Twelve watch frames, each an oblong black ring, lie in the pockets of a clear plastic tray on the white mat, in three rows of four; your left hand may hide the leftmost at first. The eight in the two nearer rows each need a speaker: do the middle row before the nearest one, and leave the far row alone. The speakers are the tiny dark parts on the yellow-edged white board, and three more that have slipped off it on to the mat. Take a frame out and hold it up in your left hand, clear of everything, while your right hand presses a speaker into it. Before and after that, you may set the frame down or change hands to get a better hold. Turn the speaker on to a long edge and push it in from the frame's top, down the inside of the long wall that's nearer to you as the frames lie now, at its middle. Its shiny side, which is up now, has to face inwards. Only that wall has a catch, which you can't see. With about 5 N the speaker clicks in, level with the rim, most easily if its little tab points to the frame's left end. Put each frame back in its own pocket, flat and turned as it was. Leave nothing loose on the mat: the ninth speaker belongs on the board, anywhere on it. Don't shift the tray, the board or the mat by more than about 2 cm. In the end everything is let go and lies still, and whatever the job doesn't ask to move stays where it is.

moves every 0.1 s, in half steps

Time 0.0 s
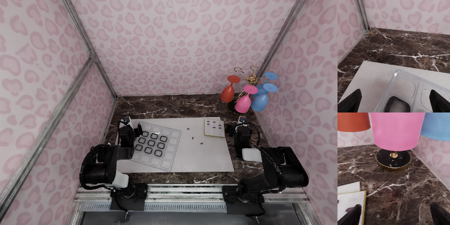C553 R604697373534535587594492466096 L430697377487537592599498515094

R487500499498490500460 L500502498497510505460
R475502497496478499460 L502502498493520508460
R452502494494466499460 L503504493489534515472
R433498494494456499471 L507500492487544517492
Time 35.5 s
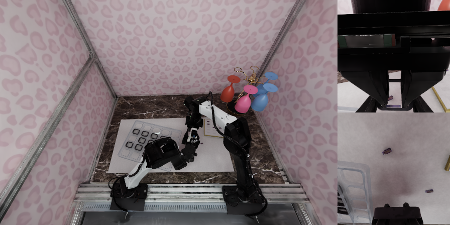C553 R529701365489599492598510483020 L529697366519501598598511481047

R505438493513500503500
R505448493511500502500 L500504502
R505462493508500500500 L500518502496500509490
R505470493506500499500 L500526502494500511490
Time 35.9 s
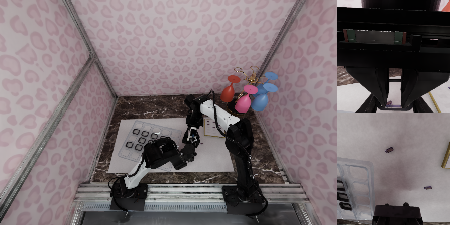C553 R529698366488599495598511484020 L529694366519498598598508482047

R505470493506500499500 L500526502494500511490
R505470493506500499500 L500524502494500511490
R505470493506500499500 L500524502494500511490
R503472493 L498524502494498511490
R498476492 L498526500494498511490
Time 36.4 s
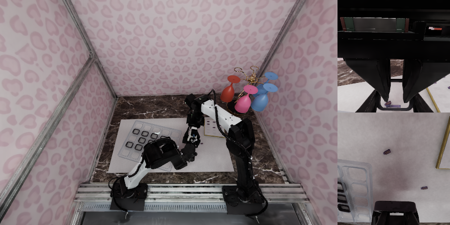C553 R530696366490599499598510484020 L530694366519499598598508481048

R496484491 L496524503496498509490
R496492491 L496520503495498507490
R494498491 L496514503
R494500493 L496512503
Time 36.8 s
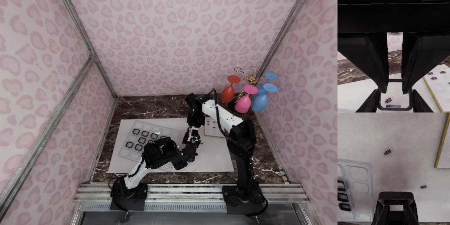C553 R530694366490599500598510484020 L530696366519501598597511481048

R495500495 L495508503
R495498495 L496504503
R495498497 L498504500
R496498499
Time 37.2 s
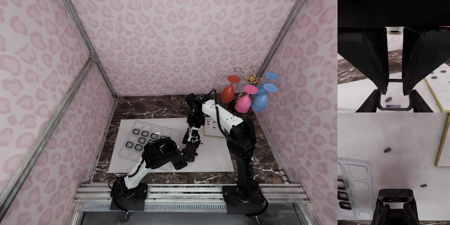C553 R530694365489599499598510484020 L530696366519501598598511481048

hold
hold
hold
hold
hold
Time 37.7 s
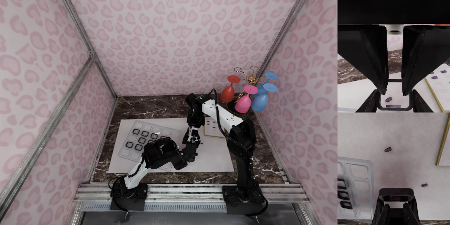C553 R530694365489599498598511484020 L530696366519502598598511481048

hold
hold
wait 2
R511490506500500500509 L500508500
R523478512500500500509 L500514500
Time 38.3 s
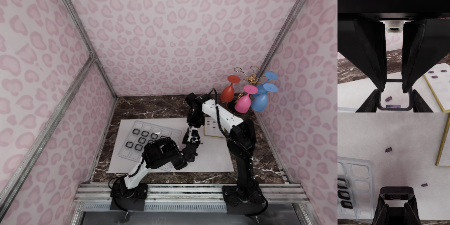C553 R530693366488599499598511484024 L530697366519502598598512481048

R550482504500500500507 L500518500
R576494494 L500520500
R577504486 L500512500
R576508484 L500512500
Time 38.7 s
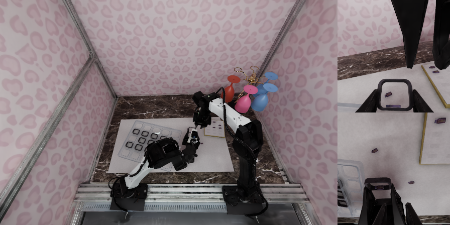C553 R540691365489599498598510481026 L530701366519503598597513481048

R572510485502494502500 L500512500
R562514485502492502500 L500510500
R569514488512490499500 L500508492493502497490
R572514491522486499500 L498504482483502497490
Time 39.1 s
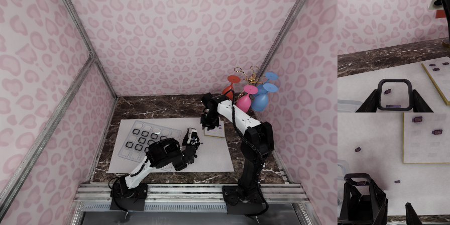C553 R550693361489599498598511482026 L530704366519504598597512481048

R562514491522484497500 L496502480481502498490
R567510500532482495500 L492500463471502498490
R573512509543478493500 L493500446461502498490
R582518501549476488500 L488512433451502502490
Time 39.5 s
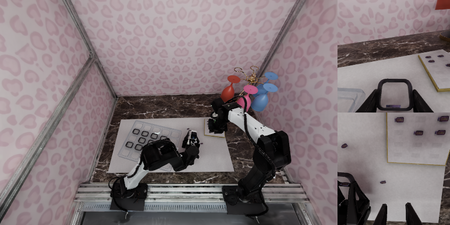C553 R561694356489599509599512489027 L530704361520517596597507478048

R582512509554474487500 L482522426447502503490
R568506521557472488500 L475544428448500507490
R556506525554474487500 L469558431451500510490
R538506527543478489500 L470556445462500512490
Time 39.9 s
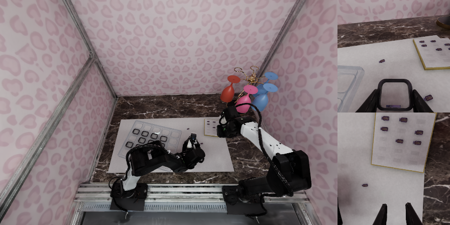C553 R571695354490595528599511500027 L530705352521535591597501477048

R529502529538482488500 L473546461475500509507
R524502528535484491500 L480534474487500505500
R524506519533486491500 L486526481494500501500
R522504518529488492500 L488526482
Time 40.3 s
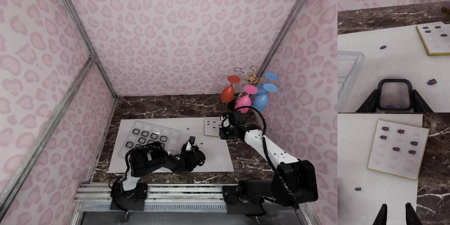C553 R574696355490590542599507510027 L527711348520544588597500477048

R516500519525490493500 L488526484
R514500519523490493500 L489526488
R515502515523492493500 L490526490
R517504513525492493500 L492524491
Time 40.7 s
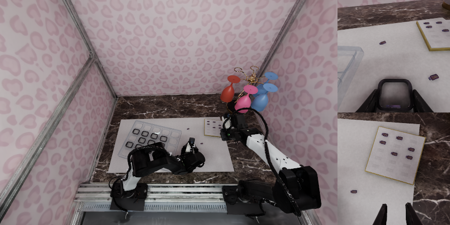C553 R576696356490586550599504514027 L527714347520544587597500477048

R515502511525492493500 L492524493
R511500514519492494500 L491518494
R510500516515494495500 L491512494
R507500515509496496500 L491508494
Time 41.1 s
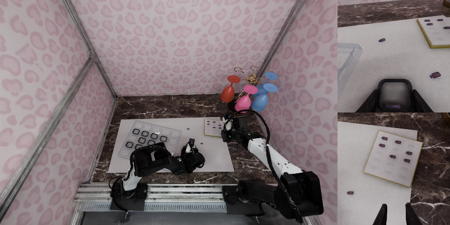C553 R577695356490583555599501517027 L527716347520544587597500477048

R506504511507498496500 L491508494
R504506509505498497500 L491508494
R504506509506498499500 L491508494
R506506507 L495504495
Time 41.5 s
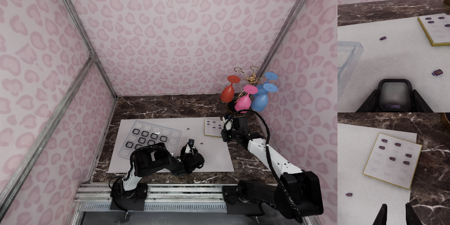C553 R577695357490582557598500518027 L526717346520545587597501477048

R505506503
hold
hold
hold
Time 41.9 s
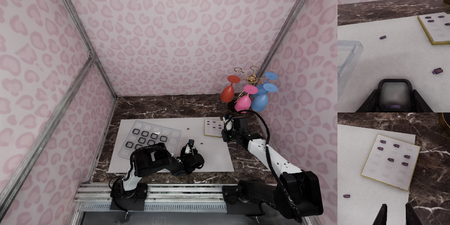C553 R578696358490581558598499518027 L526717346520545587597501477048

hold
hold
hold
L498498500500500502514
L498498500500500502510
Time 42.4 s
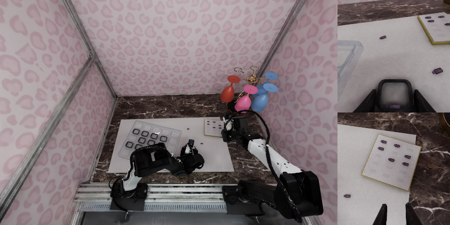C553 R578696358490581558598500518027 L526717346520545587597501477056

L498498500500500502505
hold
hold
hold
hold
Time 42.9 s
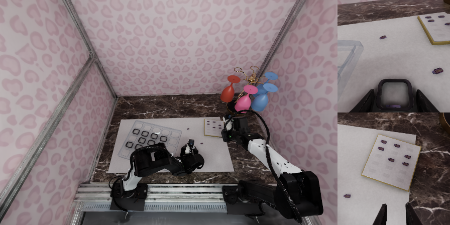C553 R578696357490581558598500518027 L526717346520545587597502477058

L498488500500498500510
L500478502500500500510
L502474502497508505514
L506470501492518510509
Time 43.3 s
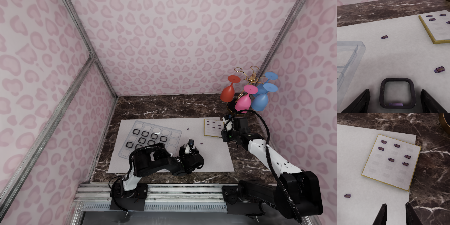C553 R578696357490581558598500518027 L526716346520546587597504476073

L508474500487530517505
L508482498483540524500
L506490499479544529500
L509494494478550531500
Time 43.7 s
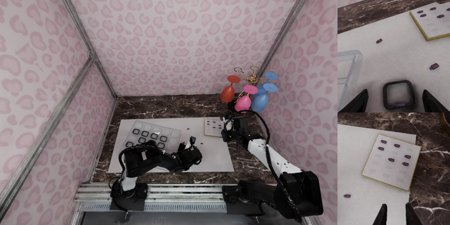C553 R578696357490581558598500518027 L525713346526554580591512461075

L511494492478552531500
L512492489478554531500
L516490490478554529500
L521484492478554529500
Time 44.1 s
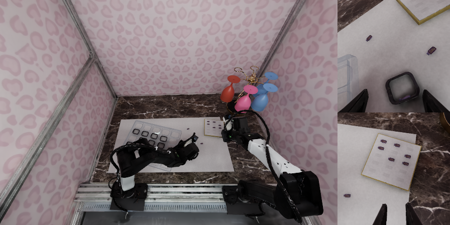C553 R578696357490581558598500518027 L524714346532568566578522441075

L525480495477554527500
L523478495477554525500
L519480494477554525500
L515482493477552527500
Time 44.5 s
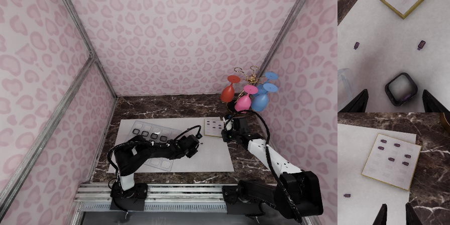C553 R578696357490581558598500518027 L526712347534579551559524423075

L515484493477554527500
L515490493477554527500
L511502492474554530500
L506514489472552532500
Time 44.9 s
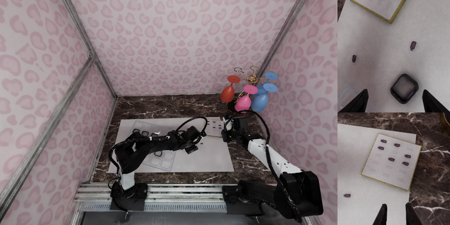C553 R578696357490581558598500518027 L528708349532587537538524411075

L501520484472552534500
L498518482472552532500
L496516480472552532500
L496514482472550530500
